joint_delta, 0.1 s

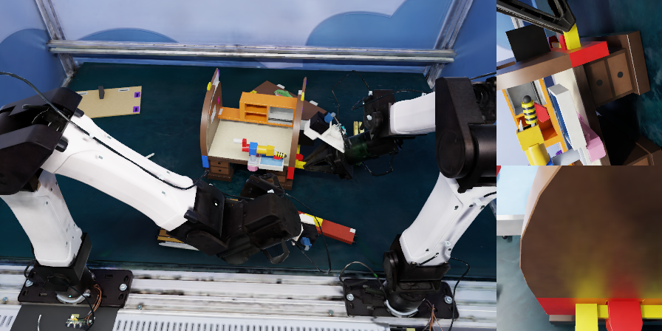R joints 4 91 44 -26 -53 -70, 276 -151 73, 11 81 -57, 99 -13 1, 10. L joints -89 96 51 -4 -62 57, 152 -53 130, 88 -29 -37, -27 32 -91, 51. Camera -296 -34 686, 67 3 -74, 4 -100 0

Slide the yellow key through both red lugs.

R498513520493507489490
